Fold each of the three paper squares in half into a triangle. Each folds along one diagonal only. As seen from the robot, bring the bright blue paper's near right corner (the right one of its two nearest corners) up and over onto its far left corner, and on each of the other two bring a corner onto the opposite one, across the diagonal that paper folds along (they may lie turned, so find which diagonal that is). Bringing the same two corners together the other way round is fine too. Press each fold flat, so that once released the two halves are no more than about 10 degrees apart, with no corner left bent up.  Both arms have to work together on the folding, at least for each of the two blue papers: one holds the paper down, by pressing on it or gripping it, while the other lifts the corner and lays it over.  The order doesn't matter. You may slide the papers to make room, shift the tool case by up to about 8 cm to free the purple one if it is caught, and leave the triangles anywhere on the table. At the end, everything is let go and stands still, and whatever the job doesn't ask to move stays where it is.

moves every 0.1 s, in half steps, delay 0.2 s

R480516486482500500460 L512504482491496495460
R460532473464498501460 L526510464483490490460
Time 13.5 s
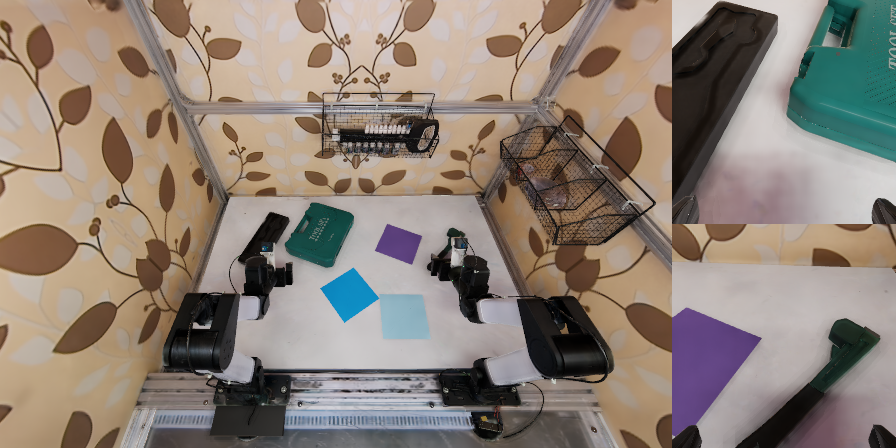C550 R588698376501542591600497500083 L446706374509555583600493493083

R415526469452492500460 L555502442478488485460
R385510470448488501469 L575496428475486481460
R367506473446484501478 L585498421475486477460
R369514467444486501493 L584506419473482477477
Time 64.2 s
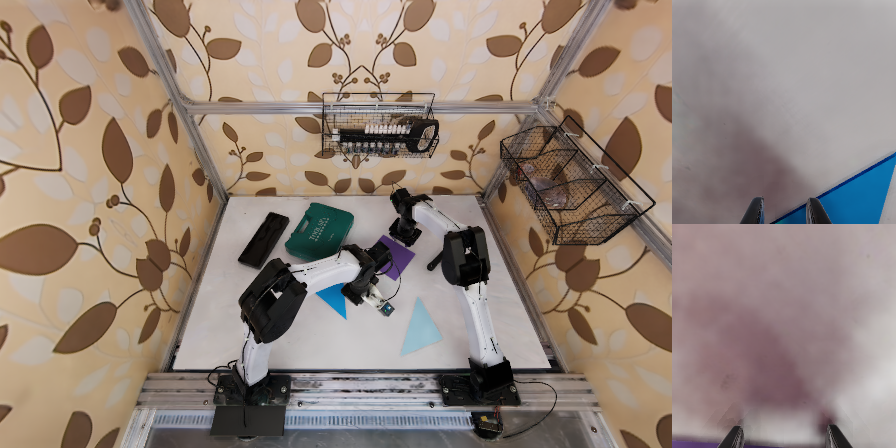C550 R559720404503599514578506438045 L515708344510599509431513428022

R497500504
R497504504495502493500
R497508504490506487500
R494508497490506487500
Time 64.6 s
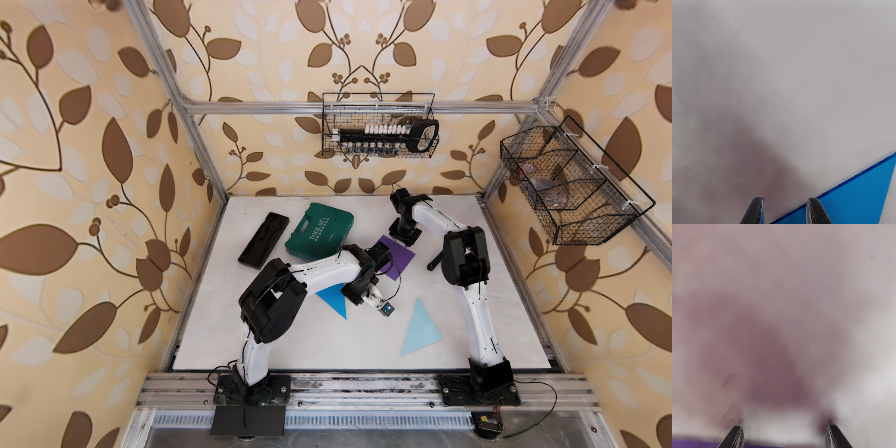C550 R559720404504599513579505438045 L515708344510599509431513428022

R493508479489506489500
R487506461489506493500
R480506454487506496500
R475506447486506498500
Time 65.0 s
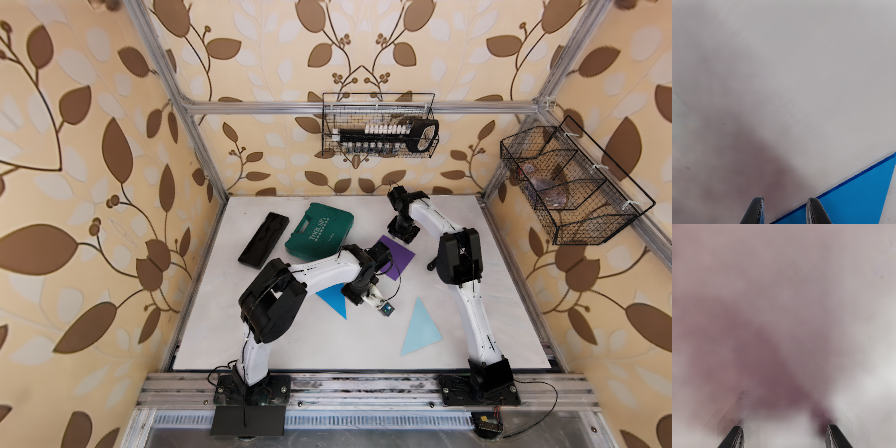C550 R559720407508599513577502436045 L515708344510599509431513428022

R472504437484506502500
R467504434482506504500
R465502432483506506500
R463498434485506506500
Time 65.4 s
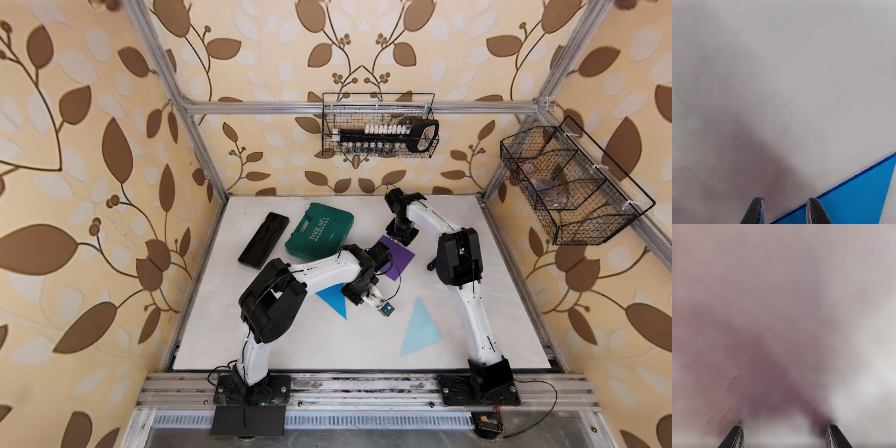C550 R557720403509599511576500435045 L515708344510599509431513428022

R461500430483504506500
R466500442485502506500
R469498448485502506500
R471496447486502504500
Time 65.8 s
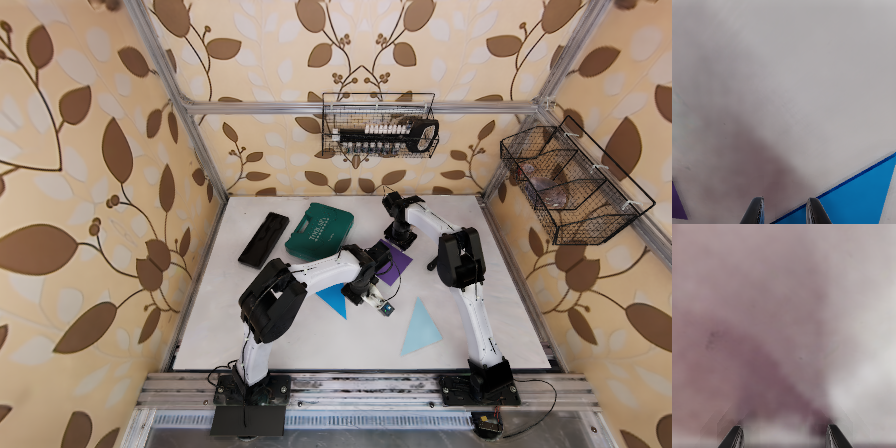C550 R554720398507599509574501433045 L515708344510599509431513428022

R469494446486502504500
R471494449486502504500
R474498453486502504500
R476500453486502504500
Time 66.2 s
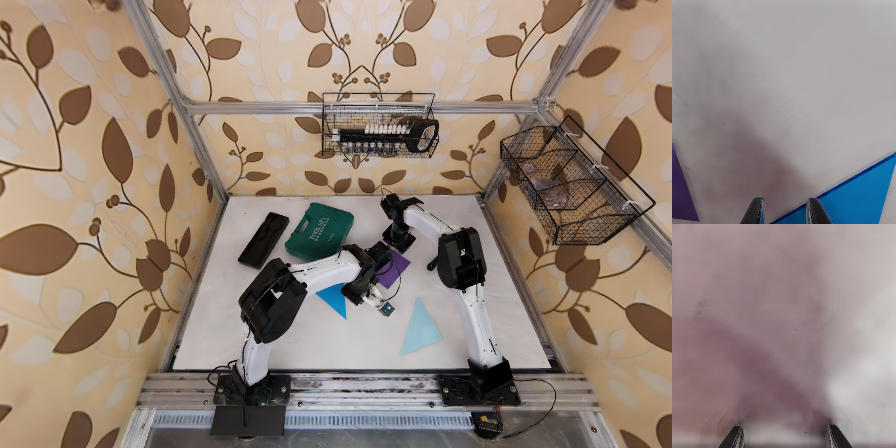C550 R552720396506600507573500432045 L515708344510599509431513428022

R473498449486502504500
R473494449486502504500
R476494455488500504500
R481494460488500502500
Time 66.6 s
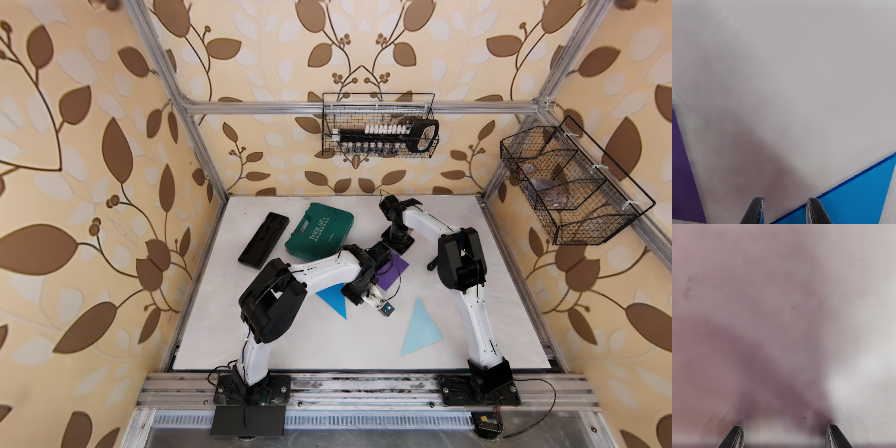C550 R551720393505600506572501431045 L515708344510599509431513428022

R483492464490500501500
R485492466490500501500
R500500500500500500500
hold
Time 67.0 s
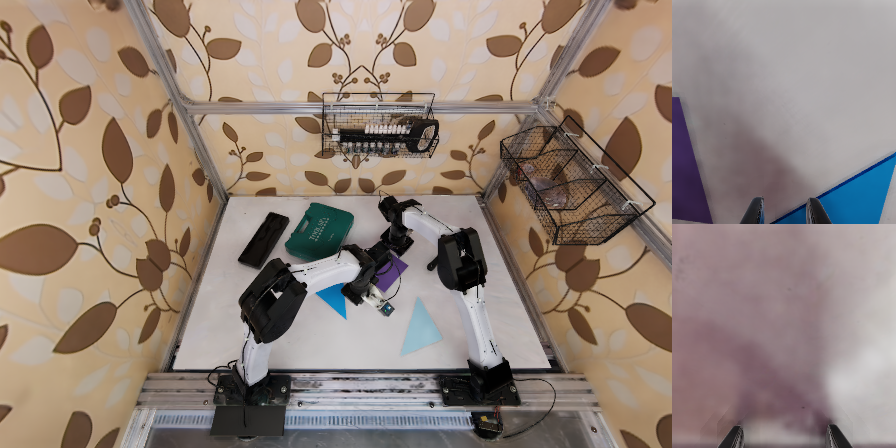C550 R551720393505600506572501431045 L515708344510599509431513428022

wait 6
R505486505500500500460
R512474513500500500460
R512454517502500500476
R510436519
R507444523511484505500 L502498502
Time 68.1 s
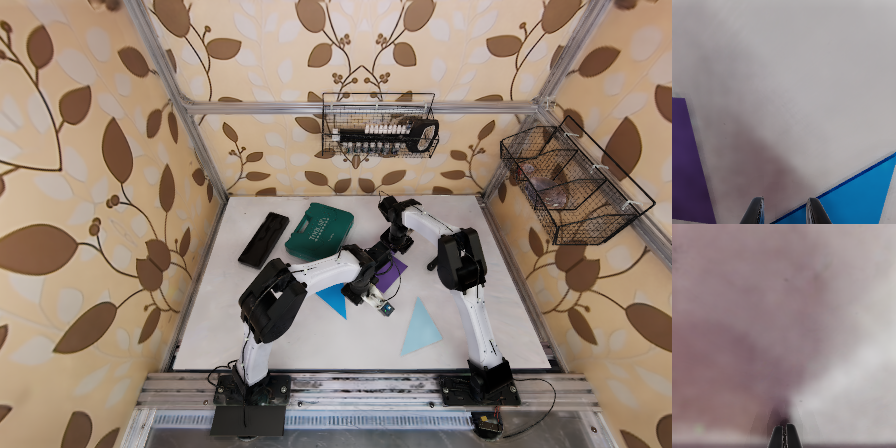C550 R550718393503600505573501431000 L515708344510599509431513428022

R501460526515470510500 L502496504498500502500
R499470524524452515500 L507496511
R494458529533438522500 L510498515
R488438536542432529500 L508502515
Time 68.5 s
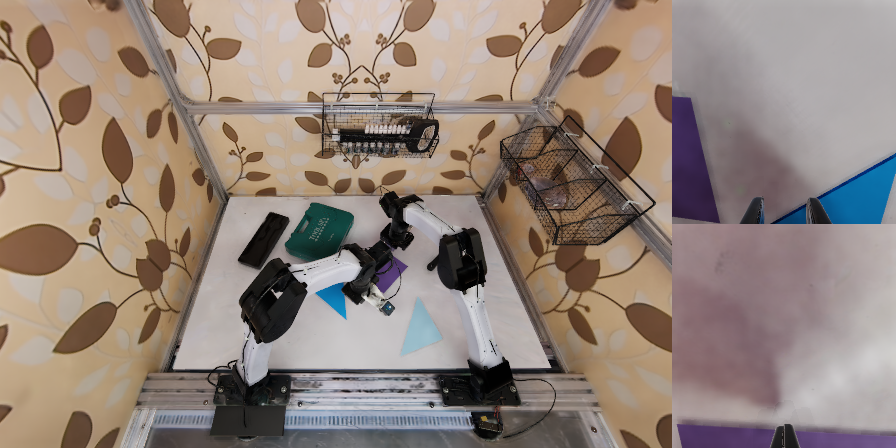C550 R550719393500600504579502439000 L516707345510599510431514429022

R484428546549428532500 L506502515
R484432544549428532500 L506502515
R483440541546428530500 L508504515
R483442537546426530500 L508504515
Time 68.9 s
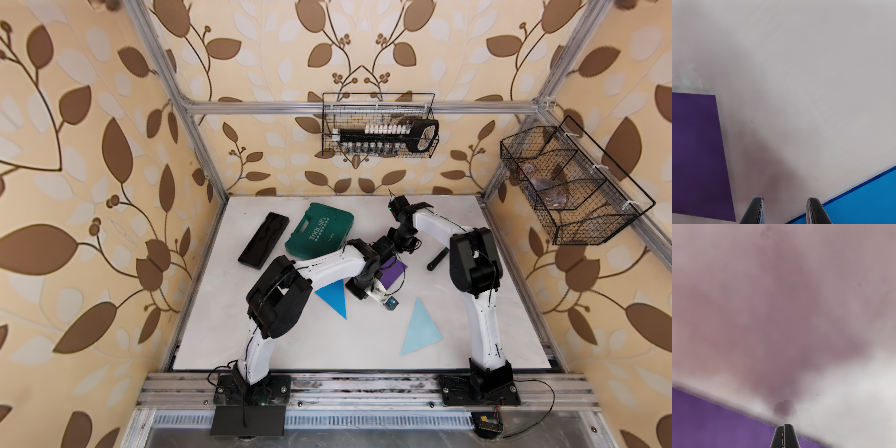C550 R549717392482598512594521472000 L519707349510599510432514428022

R482440535547426532500 L508506515
R482438533549426532500 L508508515
R482436531549426532500 L508508515
R481436527549426532500 L508510515
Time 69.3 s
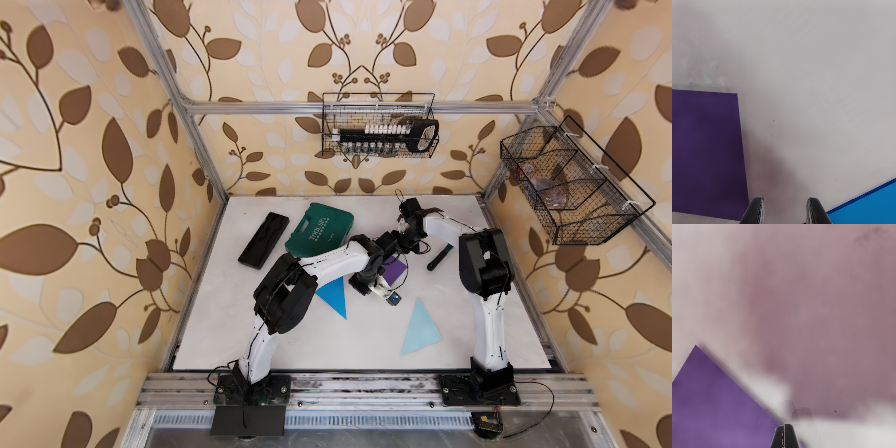C550 R548717392463592513593536507000 L521707353510599510432514428022

R483438522547426532500 L508510515
R484442518545426533500 L510512515
R486450514543428533500 L508512513
R486458514541428533500 L508514513
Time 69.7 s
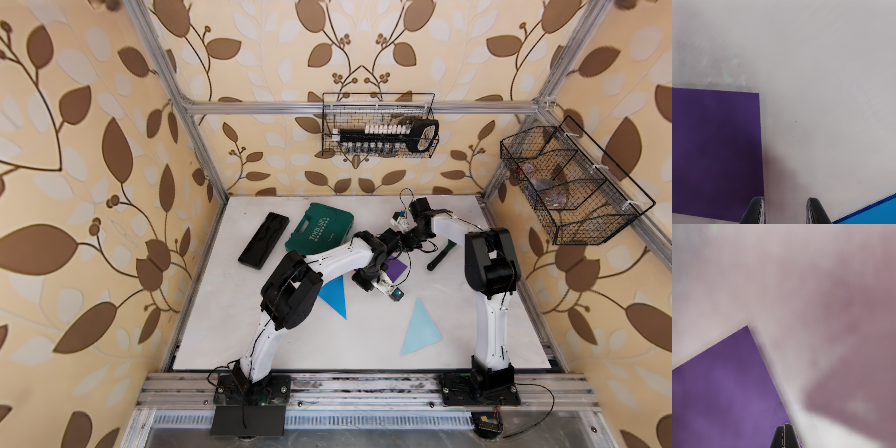C550 R547714392446583511578546542000 L524708356510599510432514428022

R485468512536430532500 L508514513
R489476509530436528500 L508514513
R493476507528444527500 L507514511
R495474505523456521500 L503512506
